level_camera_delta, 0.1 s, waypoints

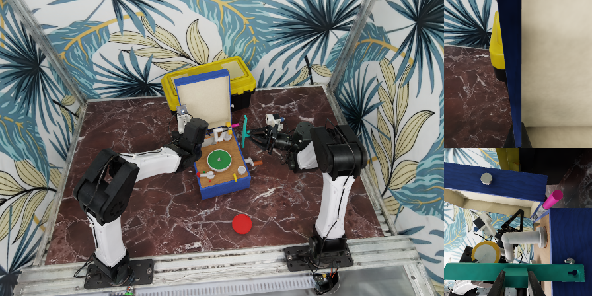R 90 748 546, -96 -2 26, -2 100 -1, 23. L -145 751 588, -24 40 88, 96 0 27, 4. Camera 882, -1 84 55, 100 1 0

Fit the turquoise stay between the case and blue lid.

R500502503500499501477 L501501499499501500496
